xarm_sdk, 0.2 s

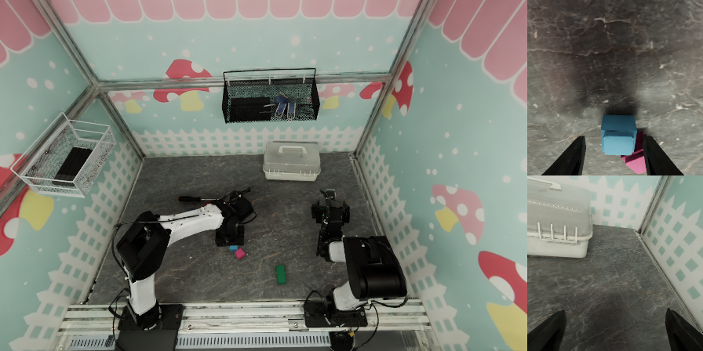R 374 -344 105, 91 -28 -32, -22 -95 21, 92. L 243 50 35, -1 1 -100, 2 -100 -1, 52. Camera -100 -79 898, 62 0 -79, -1 -100 -1
right.set_servo_cartesian([374.3, -344.0, 105.4, 146.9, -67.5, 18.3])
right.set_gripper_position(850)
left.set_servo_cartesian([242.9, 50.3, 35.2, -179.6, 0.6, 1.0])
left.set_gripper_position(478)

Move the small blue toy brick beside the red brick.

left.set_servo_cartesian([247.0, 46.3, 18.6, -180.6, -0.8, -0.2])
left.set_gripper_position(468)
